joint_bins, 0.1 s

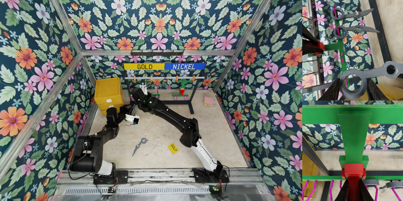R joints 53 138 142 -40 46 29, 472 109 251, 91 1 -42, 0 -100 -1, 16. L joints -4 84 33 40 30 102, 403 195 179, 81 -55 -19, -9 19 -98, 40. Camera -117 68 886, 63 -1 -77, -1 -100 0

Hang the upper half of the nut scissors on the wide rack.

128 128 128 128 128 128 7 128 130 130 127 128 128 80
